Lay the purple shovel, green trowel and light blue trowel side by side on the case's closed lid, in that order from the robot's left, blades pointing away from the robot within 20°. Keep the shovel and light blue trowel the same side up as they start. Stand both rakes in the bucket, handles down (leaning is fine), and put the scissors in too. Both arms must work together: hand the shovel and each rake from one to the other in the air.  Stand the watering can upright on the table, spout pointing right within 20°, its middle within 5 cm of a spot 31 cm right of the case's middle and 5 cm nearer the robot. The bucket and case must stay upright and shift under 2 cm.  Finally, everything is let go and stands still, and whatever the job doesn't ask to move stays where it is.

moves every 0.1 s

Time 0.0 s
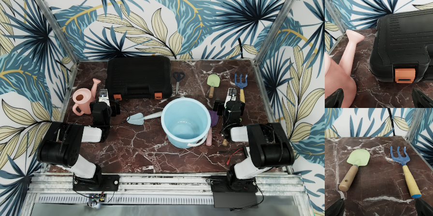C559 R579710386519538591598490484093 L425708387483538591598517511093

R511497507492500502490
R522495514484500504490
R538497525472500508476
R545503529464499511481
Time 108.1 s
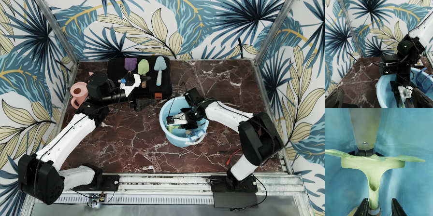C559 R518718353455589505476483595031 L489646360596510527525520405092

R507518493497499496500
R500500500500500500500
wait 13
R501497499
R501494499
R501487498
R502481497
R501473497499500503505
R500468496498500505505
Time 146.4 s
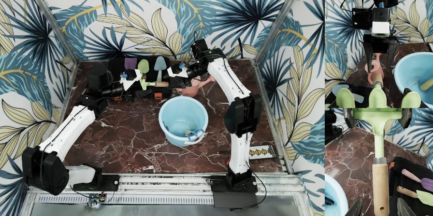C559 R505668381412545487471469591046 L483652371589523539533528410070

R570492493491528500500 L487485485489492502490
R573502491489537500505 L494477483481484504490
R571505500490542499505 L500472483474477505490
R568511507490546498505 L512479482466473506490
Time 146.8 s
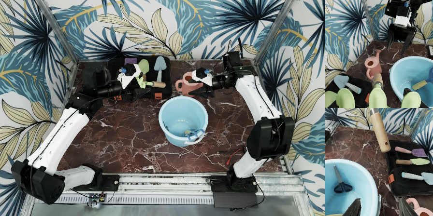C559 R529669373412546514506482598051 L484641365583531546543518411070

R566515512489548497500 L516492484460468507490
R563518513488549497500 L524509488457464509490
R562517513487550497500 L532523493455461511490
R558517511487551497505 L540533495455460513490
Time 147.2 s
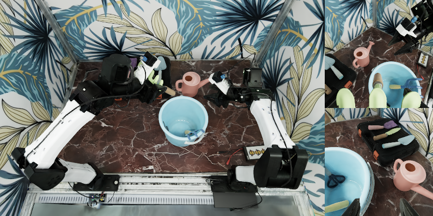C559 R547674371428552545549493587054 L499634357569554548561492421070

R557518510487552497505 L543534495458460513490
R553519508487553497505 L535531496465463512490
R552519508487554497500 L525529494471467511490
R550519507487555497500 L504525496481475509490
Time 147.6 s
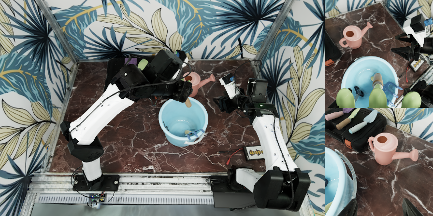C559 R560679370457563565583500555059 L518639355552573544580476445070

R548519506488556497500 L490521498488483508490
R542517504490550497500 L482519499492488507490
R539515503491545497500 L487510502496492504490
R531509503495533497500 L493506503498494502490
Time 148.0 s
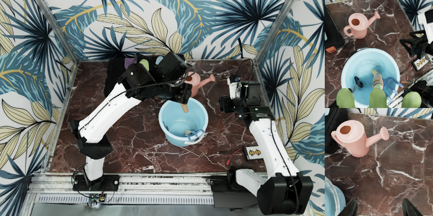C559 R568684370486571569599502517059 L515642353544579543586477455070

R522506503497522498500 L495504504499495502490
R516503504499513498500 L497504503500497502490
R511502504500509498500 L499503503
R508502504500506498500 L501504503
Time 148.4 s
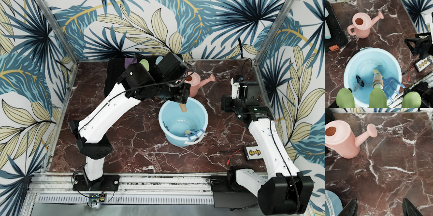C559 R571685369495573569600502506059 L514642354541580544588478457070

R507502504500505498500 L501504502
R505501504500503498500 L502504501
R503500504 L502504501
R501498503 L502503501
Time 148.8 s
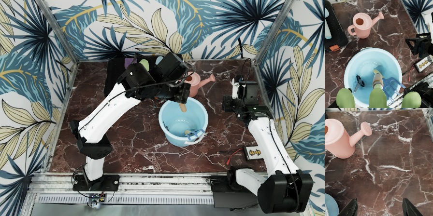C559 R573686370498574568600501502059 L514643354541580544588478458070

R500497503 L502503501
R499496503 L502502500
R499496502
R499497502
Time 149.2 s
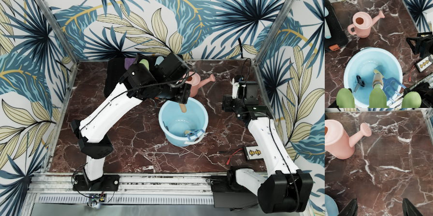C559 R573686370499573568600500502059 L514644354540580544588479458070

R499497501
R499498501
R500498501
R500498501
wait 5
L503509503498500502490
L506519505495499505490
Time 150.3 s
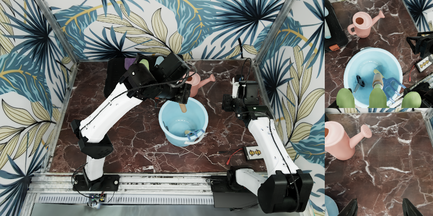C559 R573685370499573569600500502059 L515644354540581544588479458070

L510536508492499509490
L512550509489499512490
L509558508488499513490
L508558507488499512490
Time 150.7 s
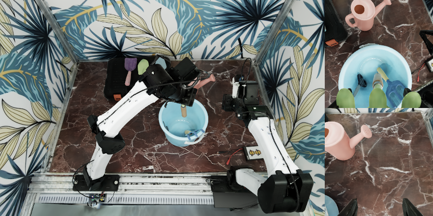C559 R573685370499573569600500502059 L519659358529588537591487460070

L506556504490499510490
L507556504491499508490
L509558505491499507490
L511554507492499505490
